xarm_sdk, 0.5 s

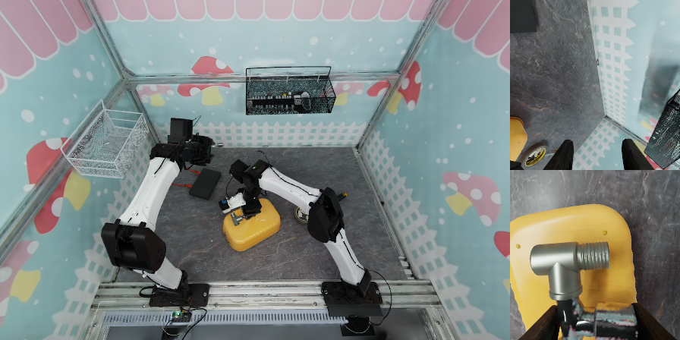R 281 76 110, -10 23 -97, 94 35 -1, 58. L 438 200 302, 68 -35 -64, 64 -14 75, 42. Camera -124 44 880, 62 -1 -78, -1 -100 0
right.set_servo_cartesian([280.8, 76.4, 110.3, -179.4, -14.3, 110.5])
right.set_gripper_position(524)
left.set_servo_cartesian([438.0, 200.0, 302.3, 130.6, 7.6, 69.1])
left.set_gripper_position(385)

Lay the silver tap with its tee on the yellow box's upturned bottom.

right.set_servo_cartesian([275.2, 92.8, 98.8, -178.7, -17.3, 108.6])
right.set_gripper_position(463)
left.set_servo_cartesian([438.1, 199.9, 302.5, 130.5, 7.5, 69.0])
left.set_gripper_position(387)
